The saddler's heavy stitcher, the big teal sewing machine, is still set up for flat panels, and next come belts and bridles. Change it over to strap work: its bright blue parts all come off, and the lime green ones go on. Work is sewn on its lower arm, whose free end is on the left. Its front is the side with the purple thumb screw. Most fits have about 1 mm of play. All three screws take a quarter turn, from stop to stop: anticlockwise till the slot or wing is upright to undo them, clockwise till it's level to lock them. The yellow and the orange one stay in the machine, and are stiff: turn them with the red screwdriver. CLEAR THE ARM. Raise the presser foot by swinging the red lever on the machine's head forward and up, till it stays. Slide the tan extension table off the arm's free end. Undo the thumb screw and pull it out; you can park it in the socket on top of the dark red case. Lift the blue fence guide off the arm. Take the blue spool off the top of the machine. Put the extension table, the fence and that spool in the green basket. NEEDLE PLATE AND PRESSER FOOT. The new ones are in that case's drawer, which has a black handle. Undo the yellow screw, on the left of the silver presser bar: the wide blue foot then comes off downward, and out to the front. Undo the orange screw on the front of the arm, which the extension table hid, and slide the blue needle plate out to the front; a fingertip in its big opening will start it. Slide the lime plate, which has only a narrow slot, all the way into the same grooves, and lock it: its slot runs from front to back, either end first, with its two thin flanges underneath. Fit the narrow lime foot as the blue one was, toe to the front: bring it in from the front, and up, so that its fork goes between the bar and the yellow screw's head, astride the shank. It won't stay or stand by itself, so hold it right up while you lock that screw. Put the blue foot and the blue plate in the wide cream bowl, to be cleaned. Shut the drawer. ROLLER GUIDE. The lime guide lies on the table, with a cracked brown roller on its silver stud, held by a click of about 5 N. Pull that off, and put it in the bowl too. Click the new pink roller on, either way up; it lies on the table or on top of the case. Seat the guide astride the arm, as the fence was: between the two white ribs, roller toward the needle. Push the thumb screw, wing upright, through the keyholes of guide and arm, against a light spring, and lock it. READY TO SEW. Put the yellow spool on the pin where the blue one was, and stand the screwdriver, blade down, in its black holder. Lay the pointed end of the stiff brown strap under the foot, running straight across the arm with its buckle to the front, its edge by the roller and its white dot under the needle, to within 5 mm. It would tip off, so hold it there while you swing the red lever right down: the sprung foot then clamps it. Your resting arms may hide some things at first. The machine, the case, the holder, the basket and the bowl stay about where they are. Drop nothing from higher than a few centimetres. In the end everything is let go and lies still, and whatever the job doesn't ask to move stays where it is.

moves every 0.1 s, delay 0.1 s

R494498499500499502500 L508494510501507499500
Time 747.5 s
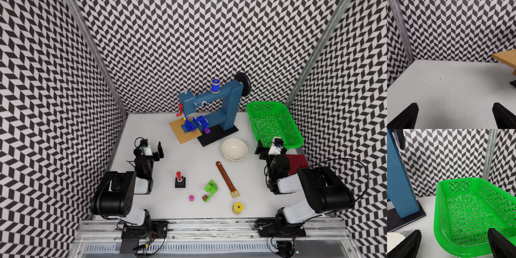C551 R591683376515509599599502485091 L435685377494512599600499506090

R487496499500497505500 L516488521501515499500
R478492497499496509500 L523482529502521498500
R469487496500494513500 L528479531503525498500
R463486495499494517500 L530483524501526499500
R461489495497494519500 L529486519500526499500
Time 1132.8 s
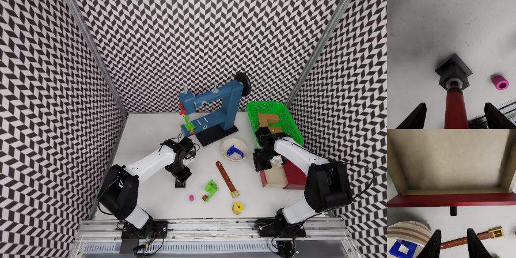C551 R574702347493600502494502400036 L474700335500600499575499434073

hold
hold
hold
R502512500 L500491500
R504523500499500501500 L500482500
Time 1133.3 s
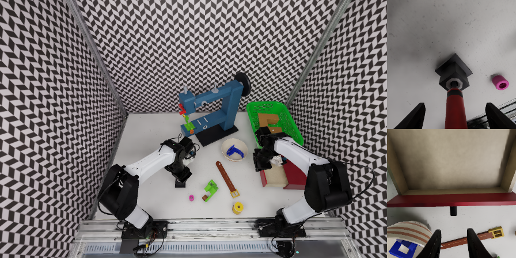C551 R574702348493600503494502400036 L474700335500600499575499434073

R513527499 L501473500
R521526498 L502466501
R528519498 L501464499501501500500
R532514497497498501500 L500464497
R534511495497497501500 L499464496
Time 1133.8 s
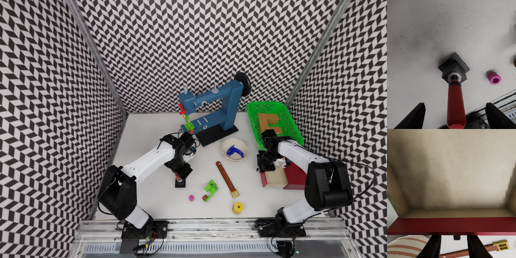C551 R582707348492600504492503400036 L475691336500600499576500435073

R538510494497497500500 L498464496
R538510492496497499500 L497473495
R534510492496496499500 L497482494
R525510492495496499500 L497490494
R521510492495496500500 L499491496
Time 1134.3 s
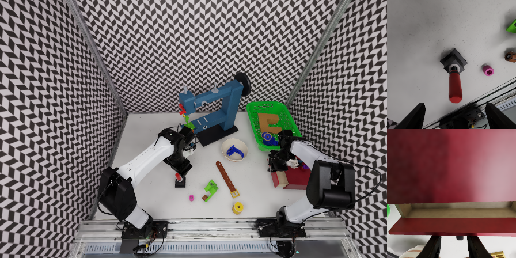C551 R597707348493600505492505400036 L474685336499600498576499435073

R518509493495497500500 L500491498
R518508494496498500500 L500491499
R512507495496498500500 L501491499
R510506496496498500500 L501492500
R509506496496499500500 L501495499
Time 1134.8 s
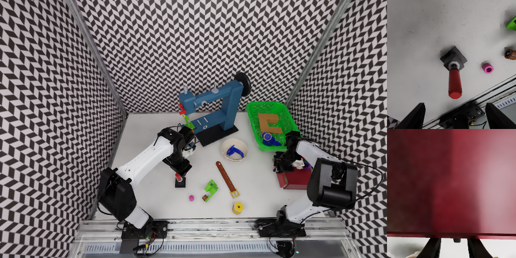C551 R602708347492600504494504400036 L474683335500600499576499435073

R511506497496499500500
R508506497496500500500
R508506497496499500500
R509506497497499500500
R510506497497500500500
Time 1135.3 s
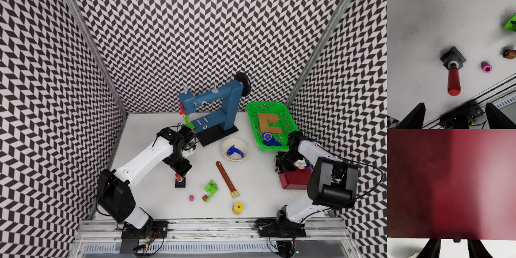C551 R605708347492600504494503400036 L474682335500600499575500434073

R508506497497500499500
R506506497496500499500
R506506497496500499500
R506506497496500499500
R506506497497500498500
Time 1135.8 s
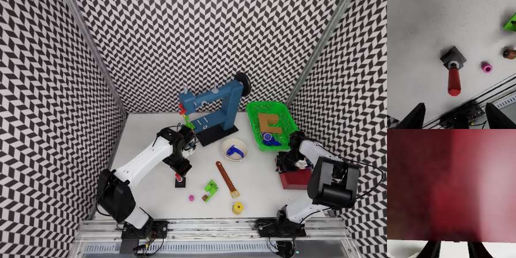C551 R605708347491600504494503400036 L474682335500600499575500434073

R506506497497500498500
R506506497497500498500
R506505498497500498500
R506505498498500498500
R506505498
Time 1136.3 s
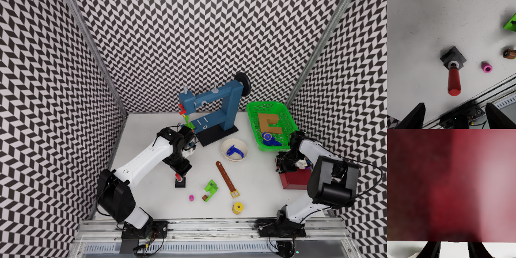C551 R605708347491600503495502400036 L474682335500600499575500434073

R506505498
R506505498
R499493498 L503502499503507498500
R491481499 L507503498505515496500
R484470499 L509504496508522495500
R478461500 L512502498510525494500
R479469498 L513502499511527493500
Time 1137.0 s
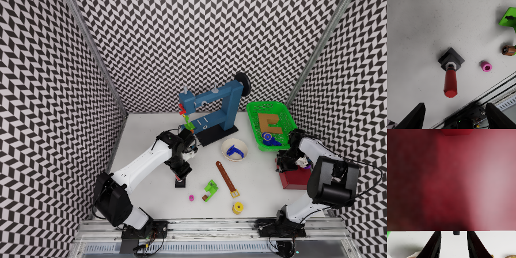C551 R604702348494600501496501400036 L476683333503600504565501424073

R485480494499502502500 L514502501511527493500
R490492492498503503500 L515503502511528493500
R491495494498502503500 L516502502512528493500
R492495497 L517501502512528493500
R492495498 L517501501512529493500
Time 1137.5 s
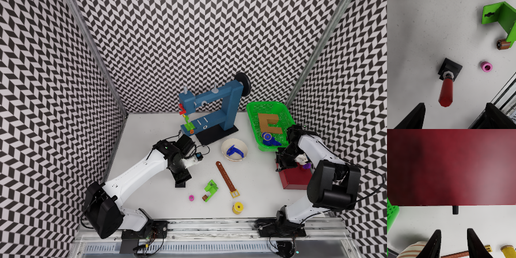C551 R602699347494600500496500400036 L479684331512598514539508408073

R493495500 L518500501512529492500
R494495501 L519501499511529492500
R495496502 L520501499511529492500
R497497501 L521501498511530492500
R498499501 L522501497512530492490
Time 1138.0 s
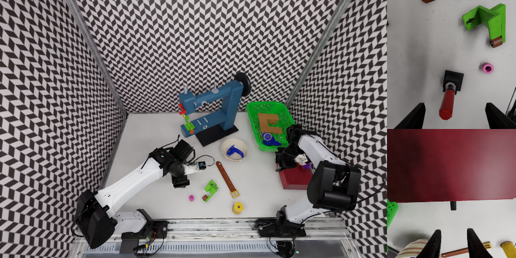C551 R600697346493600500494500400036 L483686330523595520509518402073

L522501496512530491490
L522501496512530491494
L522500496512530491500
L523500495513530491500
L523500494513530491500
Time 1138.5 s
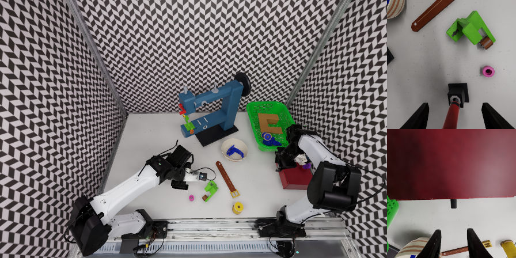C551 R600697346492600501494500400036 L487688327536591521480530407064

L523500493513530490500
L523499494513530490500
L524500493513530490500
L524499492513530490500
L524500491513531490500
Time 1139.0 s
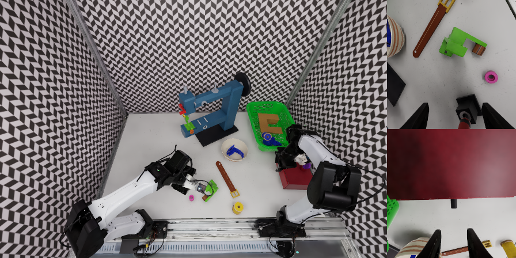C551 R600697347492600501494500400036 L492690324548586519454543422064

L523500491513531490500
L523501491513530490500
L524502490512529490500
L523503493510522491500
L521504496507516492500
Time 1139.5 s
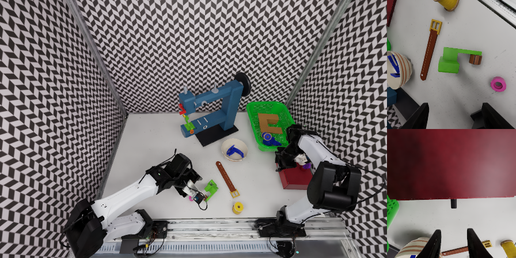C551 R600697347492600501494500400036 L498692321558580513437555445064

L518505498504510494500
L516505500503508495500
L515505500502506495500
L514505499501506496500
L513506499501505496500
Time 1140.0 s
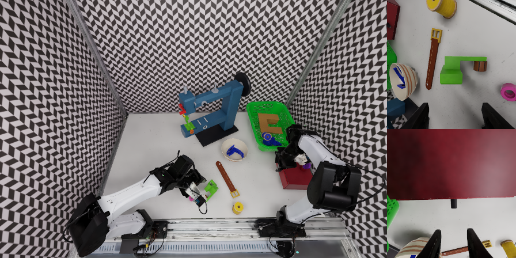C551 R600697347492600501494500400036 L501695321560579512435558451064

L511504499501505496500
L509502499501504496500
L507500498500504496500
L506500498500504497500
L506501497500504497500
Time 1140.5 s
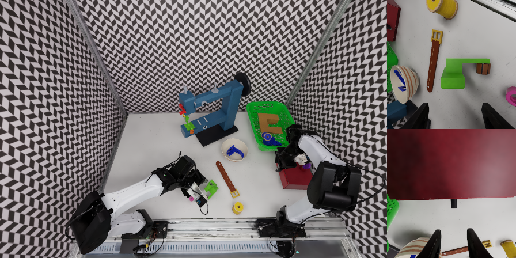C551 R600697347492600501494500400036 L503696321561578512435559452064

L506501497500504497500
L505501498500503498500
L503500498
L502500499
hold
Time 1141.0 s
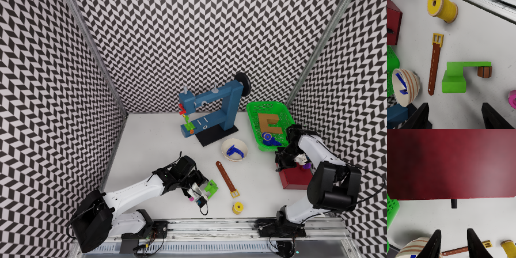C551 R600697347492600501494500400036 L504696321563577510435560454064

hold
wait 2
L502504500
L505506500501498501500
L506508501
L506507503502496501500
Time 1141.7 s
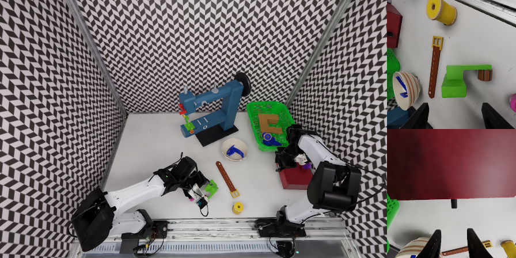C551 R600697347492600501494500400036 L506698319564577509433560456064

L505506507502494501500
L505506507502494501500
L505506507502494501500
L502504507502494501500
L501501507502495501500
